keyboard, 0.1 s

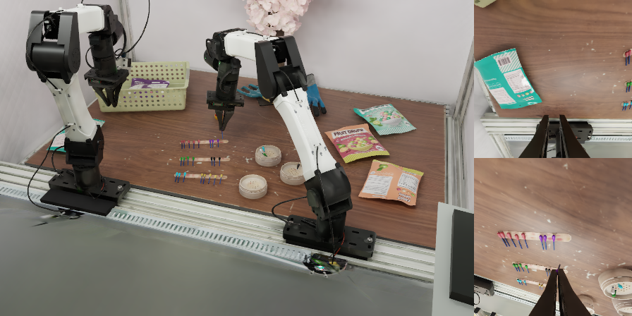R -45 760 1295, -12 99 -8, 99 12 4, 5. L -347 686 1300, 1 100 4, 95 0 -32, 15. Camera 828, 0 56 83, 100 0 0

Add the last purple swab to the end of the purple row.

R> x2
